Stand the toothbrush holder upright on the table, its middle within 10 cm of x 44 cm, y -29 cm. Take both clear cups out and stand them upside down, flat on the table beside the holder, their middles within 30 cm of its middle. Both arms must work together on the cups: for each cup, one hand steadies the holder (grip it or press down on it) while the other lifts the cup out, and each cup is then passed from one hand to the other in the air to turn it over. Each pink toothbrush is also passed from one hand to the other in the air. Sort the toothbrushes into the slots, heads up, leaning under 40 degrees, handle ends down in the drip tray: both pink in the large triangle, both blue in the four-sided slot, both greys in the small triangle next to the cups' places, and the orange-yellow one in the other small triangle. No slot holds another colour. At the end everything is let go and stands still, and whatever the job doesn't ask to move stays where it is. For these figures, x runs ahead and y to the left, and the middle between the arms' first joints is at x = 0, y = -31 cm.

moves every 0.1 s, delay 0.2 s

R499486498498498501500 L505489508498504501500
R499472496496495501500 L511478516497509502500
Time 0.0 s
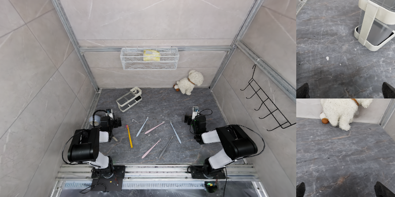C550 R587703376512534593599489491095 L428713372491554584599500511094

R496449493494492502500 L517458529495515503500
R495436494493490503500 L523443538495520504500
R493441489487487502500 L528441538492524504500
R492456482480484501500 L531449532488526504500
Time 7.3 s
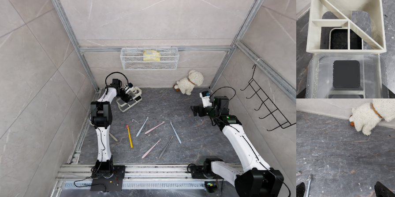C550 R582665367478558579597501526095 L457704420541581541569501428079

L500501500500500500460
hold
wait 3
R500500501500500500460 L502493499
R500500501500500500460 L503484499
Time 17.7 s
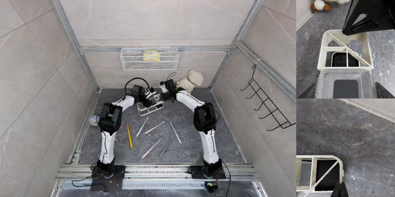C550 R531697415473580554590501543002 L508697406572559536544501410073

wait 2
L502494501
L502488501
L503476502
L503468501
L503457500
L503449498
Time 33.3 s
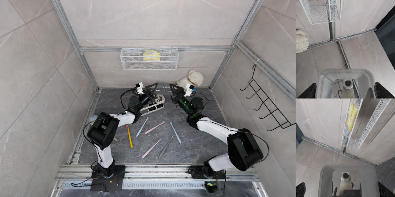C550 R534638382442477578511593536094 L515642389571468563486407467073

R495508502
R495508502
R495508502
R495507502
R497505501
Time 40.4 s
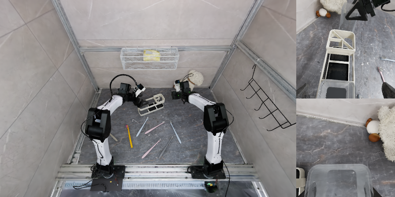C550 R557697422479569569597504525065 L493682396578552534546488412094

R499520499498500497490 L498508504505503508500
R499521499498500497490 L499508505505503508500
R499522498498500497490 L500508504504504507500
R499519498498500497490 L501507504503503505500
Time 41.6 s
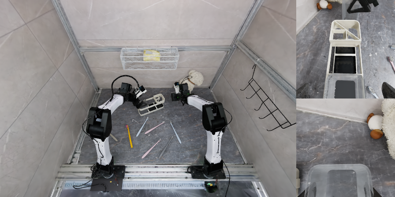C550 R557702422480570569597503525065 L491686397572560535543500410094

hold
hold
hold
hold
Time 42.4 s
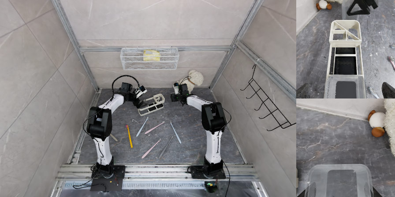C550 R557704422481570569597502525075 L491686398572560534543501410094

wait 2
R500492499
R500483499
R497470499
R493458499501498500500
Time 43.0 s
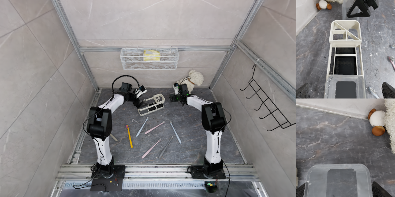C550 R557704421482571567597502525085 L491686398572560535543501410094

R481454492499496500500
R470453484498493499500
R462459478496491499500
R464465476496491498500
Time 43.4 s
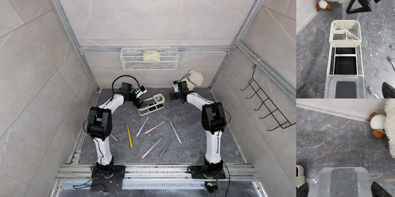C550 R554699421481573565596502526085 L491686398572560535543501410094

R470471478496492499500
R478475481497494499500
R488478487498496500500
R490479490499497500500
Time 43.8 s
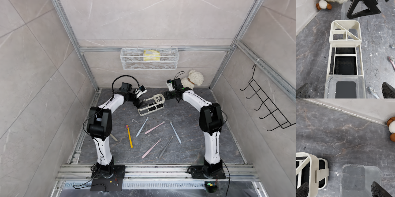C550 R542693416477577559594501535085 L491686398572560535543501410094

R491480492500497500500
R489481492
R488483492500497500500
R489484493
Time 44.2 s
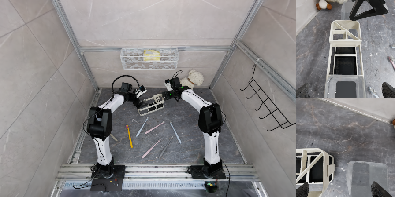C550 R539691413476579556593501538085 L491686398572560535543501410094

R490482495501497501500
R492486495500498501500
R493488495
R494488497
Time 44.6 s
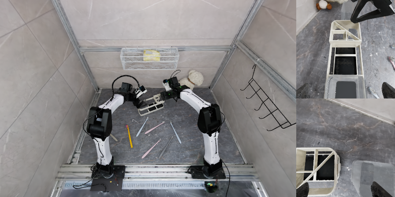C550 R535689411475580554592501540085 L491686398572560535543501410094

R495490498
R497492499
R498493499
R498492500
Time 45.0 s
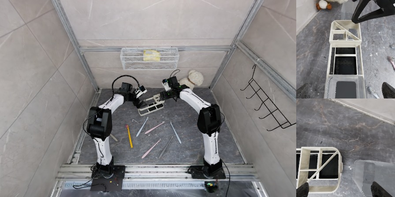C550 R534688411474580554591501541085 L491686398572560535543501410094

R498492500
R498492500
R498495500
R499497499
R499497499
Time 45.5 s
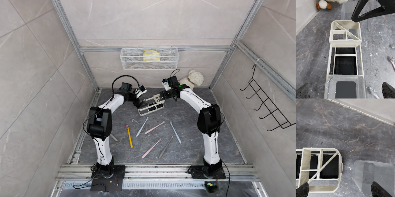C550 R534687411474580554591501541085 L491686398572560535543501410094

R500497500
R500497500
R500497500
R500497500
R500497500
R500497500
R500497500
R500497500
R500498500
R500499501500499500460 L499504500
R499501501500499500460 L498509501
R499504502500499500460 L498515501
R498508502500499499480 L497521501500500499500
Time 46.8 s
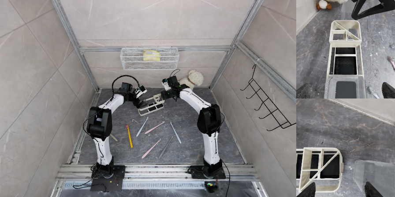C550 R534687411474580554591502541057 L491686398572560535543501410094

R498511503500499499489 L498527499
R497514504 L498529498
R496518506 L498525499
R496523507 L498521500
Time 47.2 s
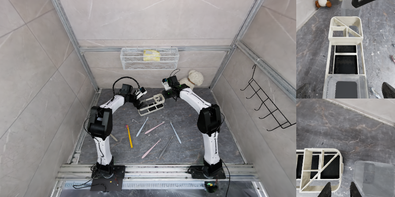C550 R534686411474580554591502541027 L491691398572560534543500410094

R496527508 L498514500
R496532508 L498509500
R496535507 L497507499
R497534505497500498500 L497506498
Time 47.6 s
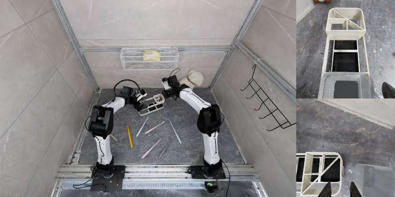C550 R533686412473578556591502542027 L492696398572560534543500410094

R498533504497500498500 L497507498
R498532504 L497507497
R498534504497500498500 L497506497
R499535503497500498500 L498504498
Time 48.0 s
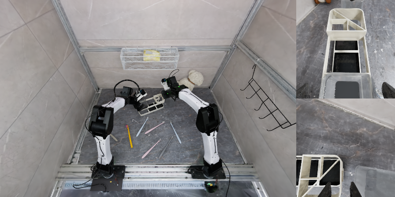C550 R532688414473578557591501542027 L491696398572560535543501410094

R500533502496500498500
R500530501497500498500
R500528501497500498500
R500527501497500498500
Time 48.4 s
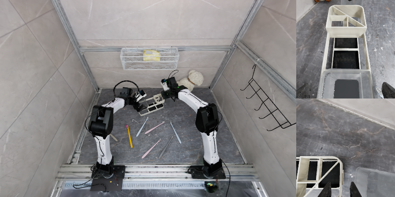C550 R532690414473578557591501542027 L491697398573559535543500410094

R500527500496500498500
R501525500496500498500
R501517499497500498500
R500506499
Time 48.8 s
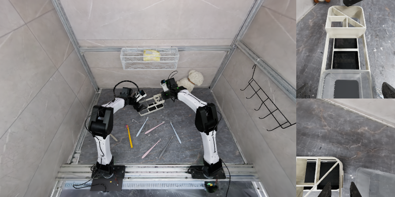C550 R532694415473579556591501542027 L491697398573559534542500409094

R500498501
R499496501
R500496500
R500496500
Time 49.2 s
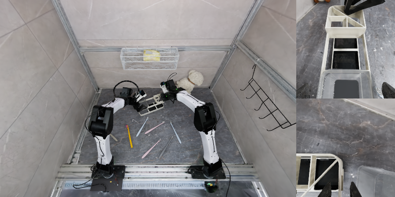C550 R532698414474580554591502542027 L491697398573559534542500409094

R500496500
R500497500
R500496500
R500497500
R500497500
R500497500
R500497500501500500473 L500500500499500499460
R500497500501500500473 L500500500499500499460
R500497500501500500490 L500500500499500499460
R500498500 L499500501500499500460
R499498500 L499500501500499500460
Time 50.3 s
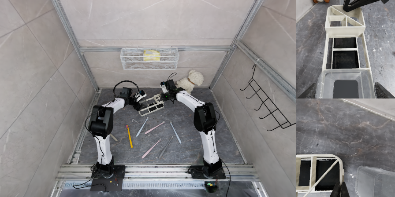C550 R532698414475580554591501541004 L491697398574559534542500409073

R499497500 L499500501500499500460
R500498500
R500498500
R499498500
R499498499
R499498500
R499498499
R499498500
R499498500
R499498500
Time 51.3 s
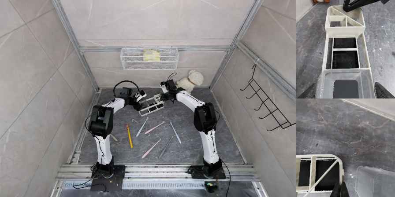C550 R532698414475580554591500541004 L491697398574558534542499409073

hold
R499498500
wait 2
L500494501
R499498500 L500488502
R499498500 L501475502
L501462503
L502446504
L502432504504501500490
R502500499 L503424503506501499490
R503500498 L502420501506501499490
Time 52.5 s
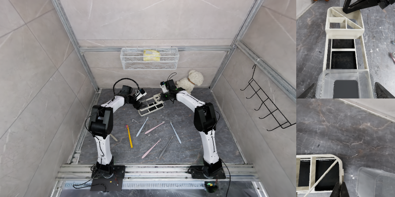C550 R531697415474580555591501542004 L491693398573561531543495410073

R503501498 L502424498507502499490
R503501498 L502428497508502499490
R502501498 L502446495508502499490
R502501498 L502459495508502500490
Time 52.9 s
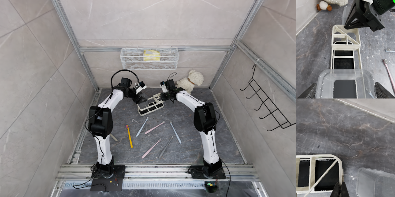C550 R531697415474579555591501542003 L491678400573562531544493410073

R502501498 L502467496508502500490
L502467498509502499490
L503465499510502499490
R501498502 L503465500510502499490
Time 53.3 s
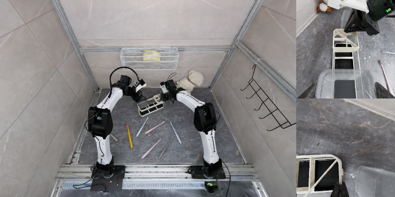C550 R532698414474580554591501542003 L491675399572563530544492410073

R500498502 L503467500510502499490
R500498502 L503477498506502499490
R499498503 L503491496
R500498503 L504503497
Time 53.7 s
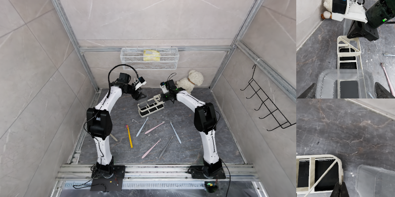C550 R532698414475581553590500543003 L491667399572560534543499410073

R500498503 L503508498497501500490
R500498503 L502508498497501499490
R499498503 L501507499
R499498503 L501507499
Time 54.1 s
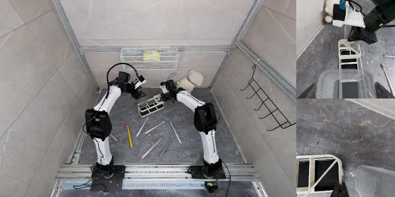C550 R532698414475581553590500543003 L491664399573559536543502410073

R499498503 L502507499
R500498503 L502507499
R499498503 L501507499
R500498502 L501507500
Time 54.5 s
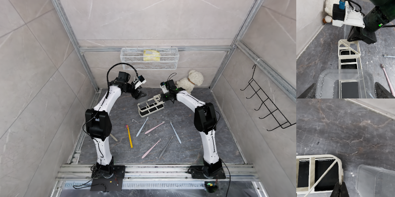C550 R532698414475581553591501542003 L491664399573558535543501410073

R499498502 L501508500
L501507500
L500506501
L500503501
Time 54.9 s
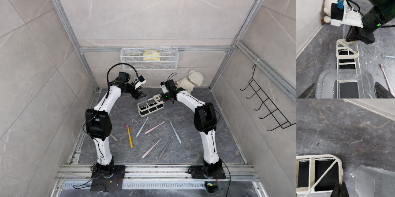C550 R532698414475580554591501542003 L491664399574558535542500409073

hold
hold
hold
hold
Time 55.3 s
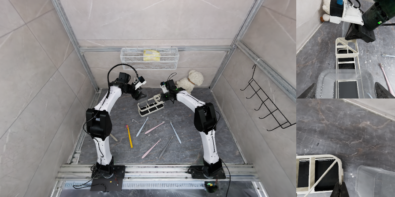C550 R532698414475580554591501542003 L491666399574559533542499409073

hold
hold
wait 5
R505494500500500500540 L497495496
R509486501499500500540 L495491491499499499490
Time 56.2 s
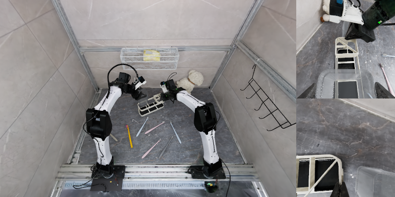C550 R532697414475580554591501542003 L491666399574559534542499409073

R516477499499500500540 L495487486497498495490
R523474493497499499540 L496480482496498491490
R533479484495500498540 L499474484494496486490
R536483479494500498528 L501469490494495481490
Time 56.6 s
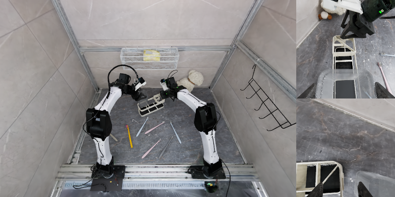C550 R531690417472577558591502541057 L491669397574560531542495410073

R531489472495499502511 L503471494493494478490
R525498466494499506500 L505474495491494477490
R516506461495500512500 L505474496491494476490
R509505464497501518500 L506470497492494476490
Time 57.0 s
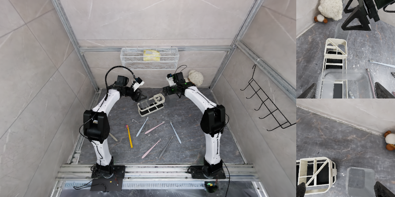C550 R541677414471574561592504539094 L492667393581551529545478413073

R504501466499503522500 L506467498492494475490
R501495470501504525500 L506465499493494475490
R500493471503504526500 L506465499493494475490
R500493471503504526500 L506465498493494475490
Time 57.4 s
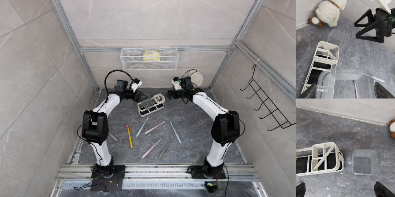C550 R545674402460568562591520536094 L494667392588537529544456422073

R501493472503504526500 L506464499494494475490
R501492472502504526500 L507462499495494475490
R502492472502505527500 L506461499495494475490
R502492472502505527500 L507460498495493475490
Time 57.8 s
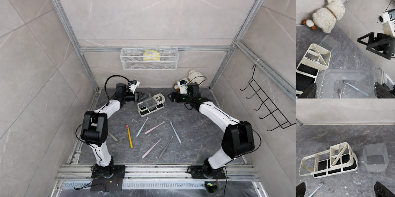C550 R545669392448552568585541534094 L496667392592522532538436434073

R502492472502505526500 L511459496495493475490
R502492472502505526500 L513460497494492475490
R502492472503505526500 L518459497493491474490
R502493471502505526500 L521458497493490474490
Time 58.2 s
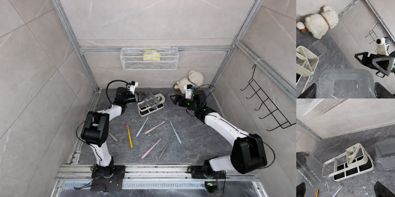C550 R546663382440533573572561532094 L499663390594506535526421444073

R503493472502505526500 L525459497491489474490
R503493472502505526500 L526460497490488474490
R503493472502506526500 L524461498489487474490
R505494472502507526500 L522462499489486474490
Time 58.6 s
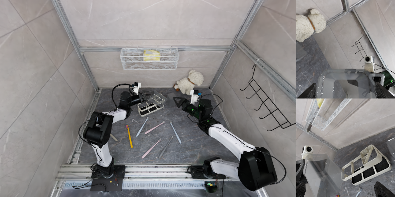C550 R547657372438512577555577532094 L509656386592490538510412454073

R506494473501508526500 L516465501490487476490
R508494474501508526500 L511467503491487478490
R508496479500508524500 L501475507494488484490
R508499484500509521500 L494480510497490489490
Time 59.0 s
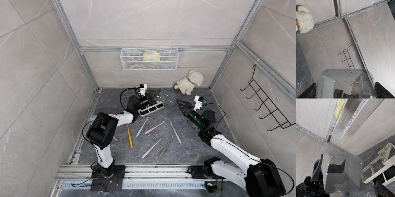C550 R546650362440490579533587536094 L520649381587479545494406466073

R506504496498508515500 L490484510500491492490
R503508504497507511500 L491485508502493494490
R501513514496507505500 L492486507502494495490
R495517520495505501500 L493487506502494496490
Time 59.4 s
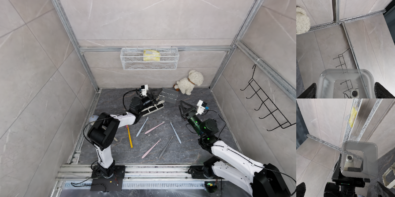C550 R546643355447473580514591539094 L522647382583475550489405471073

R492516523495504498500 L494489505502495496490
R491509523496503498500 L496490503502497497490
R490507522497502498500 L498491501502499498490
R490509522497502497500 L500494500
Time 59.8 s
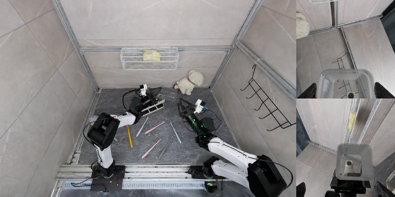C550 R545644360451472583510592537094 L521646383580472553487405470073

R489512523497502496500 L500495500
R488513523496502496500 L500496500
R491514518496502496500 L501497500
R491515517496501496500 L503498497
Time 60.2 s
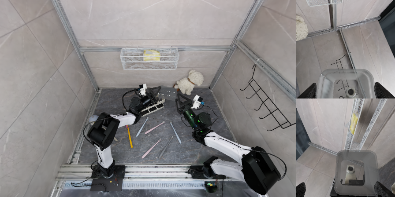C550 R543641366452471583509592538094 L520645384578471555487406469073

R490517516496501495500 L504500496
R489517517496500495500 L505501495
R489518516496500495500 L506502494500503501490
R489519511496499495500 L508502492500504502490
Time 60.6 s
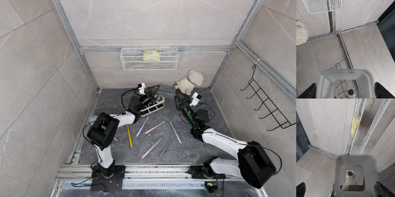C550 R541639370455470584509592538094 L518643386576470557487406468073

R488520510496498494500 L509502491500505502490
R487520510495497494500 L509502491500505502490
R485519512495497494500 L508502492500505502490
R483520512495496494500 L508502492500504501490
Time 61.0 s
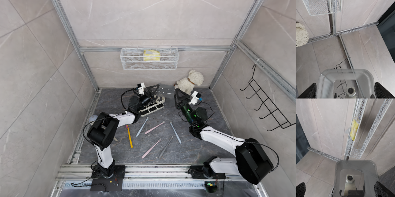C550 R542638373457469585510592538094 L517643386576470558487406468073

R482522509495495494500 L507502493500504501490
R481524505495494494500 L507502493500504501490
R481524503494493493500 L507502493500504501490
R481524503494493493500 L507502493500504501490
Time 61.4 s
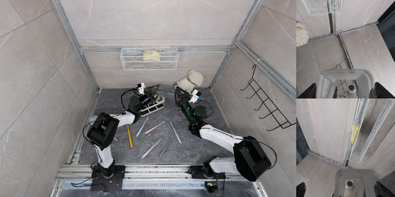C550 R542637375460469586511592538094 L517643386576470558487406468073

R481524502494493493500 L507502493500504501490
R481524502494493493500 L507502493500504501490
R482524502494493494500 L507502493500504501490
R482524502494493494500 L507502493500504501490
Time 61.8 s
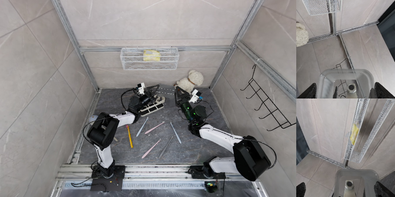C550 R542637375460469586511592539094 L517643386576470558488406467073

R482524502494493494500 L507502493499504501490
R482523501494493494500 L507502493499504501490
R482523501494493495500 L507501493499504500490
R482523501494493495500 L507501493500504500490
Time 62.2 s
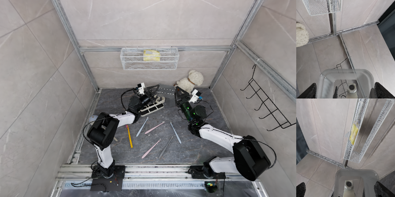C550 R542637376460469586512591539094 L517644386576470558488406467073

R482523501494493495500 L507501493500504500490
R482523501494493495500 L507501493499504500490
R482522501494493495500 L507501493499504500490
R482522501494493495500 L507501493499504500490
R482523501494493495500 L507501493500504500490
R500500500500500500500 L500500500500500500490
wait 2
R498502500
R497502499
R497502499
R500502499
